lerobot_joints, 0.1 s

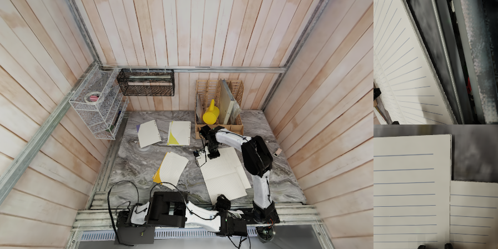R joints 32 121 89 -60 0 -70, 328 -101 17, -5 -1 -100, 98 20 -5, 17. L joints -97 121 76 -31 -46 20, 68 -125 24, 70 -25 -67, -62 25 -74, 56. Camera -113 68 884, 63 -2 -77, -2 -100 1
{"right_j1.pos": 31.6, "right_j2.pos": 121.2, "right_j3.pos": 88.8, "right_j4.pos": -59.9, "right_j5.pos": -0.5, "right_j6.pos": -70.3, "right_grip.pos": 18, "left_j1.pos": -97.0, "left_j2.pos": 121.5, "left_j3.pos": 76.3, "left_j4.pos": -31.2, "left_j5.pos": -46.2, "left_j6.pos": 20.1, "left_grip.pos": 60}

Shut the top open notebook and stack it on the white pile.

{"right_j1.pos": 31.6, "right_j2.pos": 121.2, "right_j3.pos": 88.8, "right_j4.pos": -59.8, "right_j5.pos": -0.5, "right_j6.pos": -70.3, "right_grip.pos": 17, "left_j1.pos": -96.9, "left_j2.pos": 115.1, "left_j3.pos": 70.8, "left_j4.pos": -20.3, "left_j5.pos": -47.6, "left_j6.pos": 24.3, "left_grip.pos": 61}
